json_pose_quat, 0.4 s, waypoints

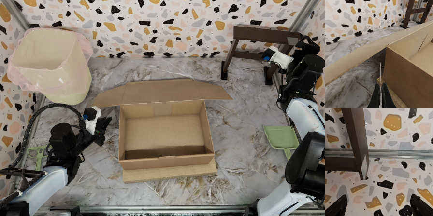R 548 -492 287, 92 -38 -5, 5 -1 100, 88. L 342 205 138, 78 -56 -28, -58 -82 1, 2. Camera -4 -1 850, 48 0 -87, 0 -100 0
{"right": {"position": [0.548, -0.492, 0.287], "rotation": [0.573, 0.601, 0.406, 0.381], "gripper": 0.088}, "left": {"position": [0.342, 0.205, 0.138], "rotation": [0.186, 0.762, -0.238, 0.572], "gripper": 0.002}}

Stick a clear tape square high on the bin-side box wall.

{"right": {"position": [0.548, -0.497, 0.289], "rotation": [0.585, 0.597, 0.396, 0.381]}, "left": {"rotation": [0.186, 0.762, -0.237, 0.573], "gripper": 0.000}}
